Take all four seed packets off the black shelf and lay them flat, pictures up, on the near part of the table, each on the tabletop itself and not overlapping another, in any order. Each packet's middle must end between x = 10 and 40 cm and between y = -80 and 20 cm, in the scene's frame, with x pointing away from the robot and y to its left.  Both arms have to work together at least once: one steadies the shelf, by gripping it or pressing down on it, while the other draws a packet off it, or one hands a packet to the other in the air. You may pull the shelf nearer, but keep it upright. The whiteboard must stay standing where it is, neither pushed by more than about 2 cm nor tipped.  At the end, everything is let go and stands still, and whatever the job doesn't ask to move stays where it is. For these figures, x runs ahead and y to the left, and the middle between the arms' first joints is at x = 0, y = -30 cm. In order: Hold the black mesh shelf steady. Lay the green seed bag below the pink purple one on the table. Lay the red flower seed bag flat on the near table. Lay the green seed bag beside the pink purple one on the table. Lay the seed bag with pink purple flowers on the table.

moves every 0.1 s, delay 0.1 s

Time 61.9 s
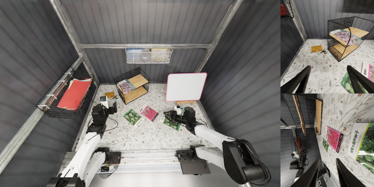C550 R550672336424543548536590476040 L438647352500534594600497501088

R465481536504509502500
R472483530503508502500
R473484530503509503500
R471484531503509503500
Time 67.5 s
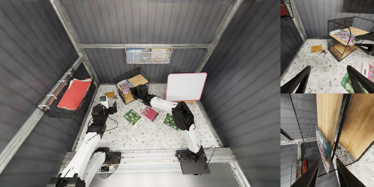C550 R478654389436537568527593475029 L438647352500534594600497501088

R500491500504500505483
R502490499506500506500
R502487498509500508500
R503484498510499509500
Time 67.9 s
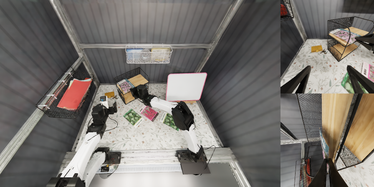C550 R477652389435530570522595479003 L438647352500534594600497501088

R509480492509499509498
R516477486508499508499
R525473477508499507499
R530468469507499506499
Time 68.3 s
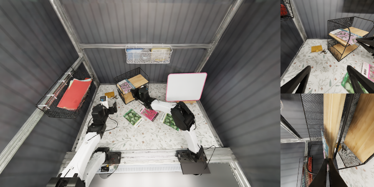C550 R479653387433522571516598485003 L438647352500534594600497501088

R530465468507499506499
R529465466507499506499
R528466465507499506499
R530470462507499506499
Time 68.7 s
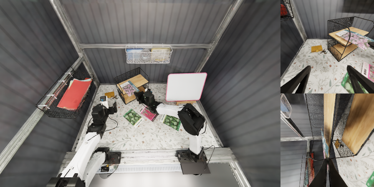C550 R489651376433521571515598486002 L438647352500534594600497501088

R522472470506499505499
R521473469506500505499
R522475468506500505499
R525479464505500504499
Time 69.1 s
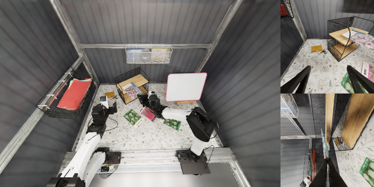C550 R496649366432519571514598487002 L438647352500534594600497501088

R523478469505500504499
R515477480505500504499
R513480483505500504499
R513484484504500503499
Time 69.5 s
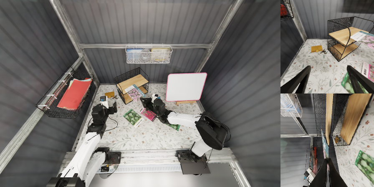C550 R501646360432517571513599489002 L438647352500534594600497501088

R514487482503500503499
R513484484503500503499
R511484486504500503499
R510485487503500503499
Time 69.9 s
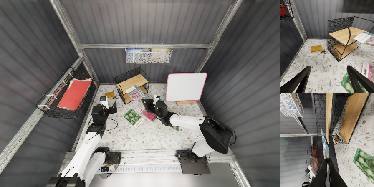C550 R504646356432517571513599489002 L438647352500534594600497501088

R510488487503500503499
R510488487503500503499
R509488489503500503499
R507487491503500503499
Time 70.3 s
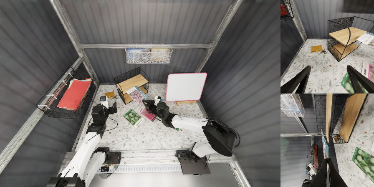C550 R505646353432517571513599489002 L438647352500534594600497501088

R506486492503500503499
R505487493503500503499
R505487493503500503499
R505488494503500503499
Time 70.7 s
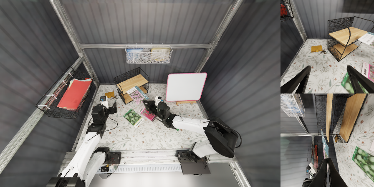C550 R506646353432516572513599489002 L438647352500534594600497501088

R505488494503500503499
R504489495503500502499
R502491498
R500497499
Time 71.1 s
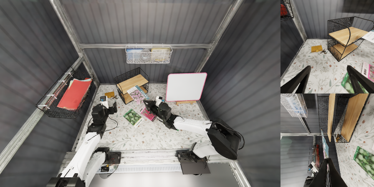C550 R507642351432513572510599492002 L438647352500534594600497501088

hold
R500503500
R500503500
R500502500
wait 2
R492509490499497498499
R483517480497495497499
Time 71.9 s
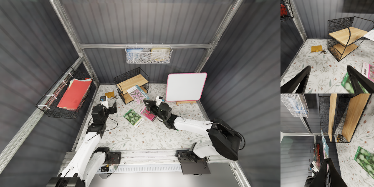C550 R507642351432513572510599492002 L438647352500534594600497501088

R476524472496493495499
R480522478497494496499
R482526480496495495499
R481530480496495494499
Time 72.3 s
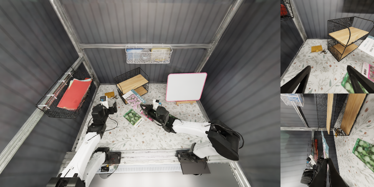C550 R500647342426516566514599491002 L438647352500534594600497501088

R477531474496494494499
R481526479496495495499
R482527480496495495499
R481527480496495495499
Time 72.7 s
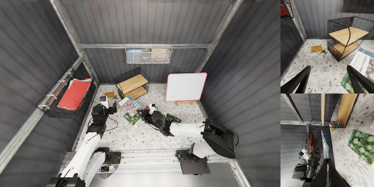C550 R493653334422522559519598490002 L438647352500534594600497501088

R477531475496494494499
R481526479496495495499
R481523480497496495499
R479522480497496496499
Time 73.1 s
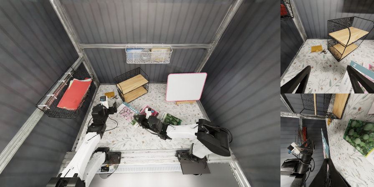C550 R487660326420528553526596488002 L438647352500534594600497501088

R474525476496494495499
R478520481496495497499
R478517482496496497499
R476519480496496497499
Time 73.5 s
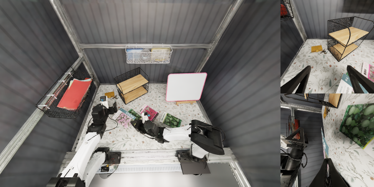C550 R481667317418533546531594488002 L438647352500534594600497501088

R472523475495494496499
R477523480495495496499
R479524481495496495499
R478526481495496495500
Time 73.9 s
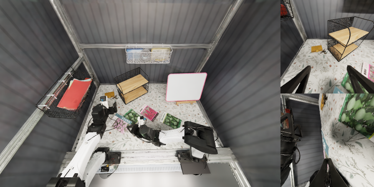C550 R474673310416537540535593489002 L438647352500534594600497501088

R476529477495495495499
R483536482495496495500
R490538490496498496500
R494529498497500498500
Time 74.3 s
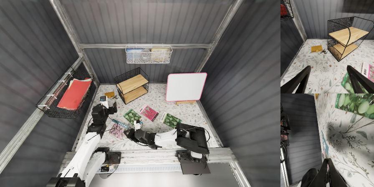C550 R469681303416542534540591488002 L438647352500534594600497501088

R494519500
R494512500498500500527
R495514500497500498527
R494518500496500497519
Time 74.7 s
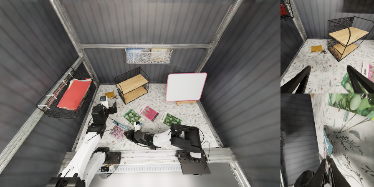C550 R468686303416543534541590488019 L438647352500534594600497501088

R493520500496500496500
R500518498496500496500
R508515495496500496500
R517507491497500496500
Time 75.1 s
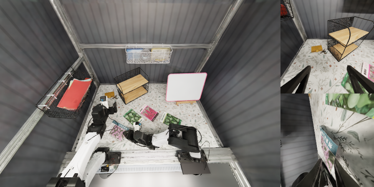C550 R467688303417544533542590487028 L438647352500534594600497501088

R525499488497500497500
R518474491
R509453496
R502446500498501501540
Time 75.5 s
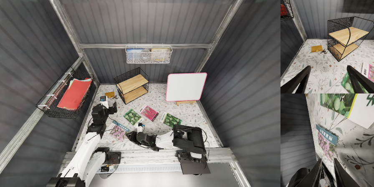C550 R474684300417546532544589487028 L438647352500534594600497501088

R502452500498501498540
R501469500497501496540
R503483500497502494521
R504498499497502494512
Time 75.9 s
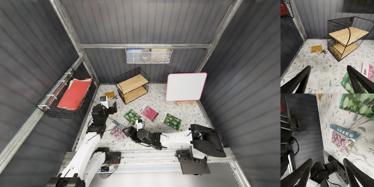C550 R473668300415542532541591488082 L438647352500534594600497501088

R503504499497501494500
R501502500497501497500
R500499501498501498500
R498496501
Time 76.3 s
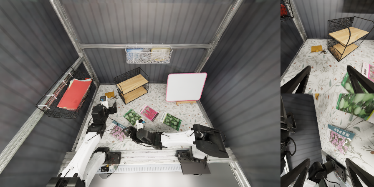C550 R474670299418547532545588487088 L438647352500534594600497501088

R498495501
R498495502
R499496501
R500498501
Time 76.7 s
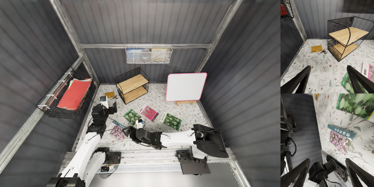C550 R474669299418548532546588485088 L438647352500534594600497501088

R500498501
hold
hold
hold
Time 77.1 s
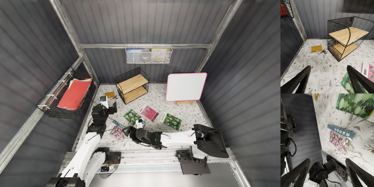C550 R474669299418548532546588485088 L438647352500534594600497501088

hold
hold
hold
hold
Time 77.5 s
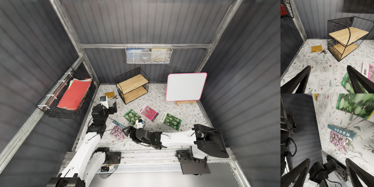C550 R474669299418548532546588485088 L438647352500534594600497501088

hold
hold
hold
hold
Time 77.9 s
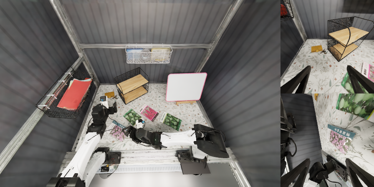C550 R474669299418548532546588485088 L438647352500534594600497501088

hold
hold
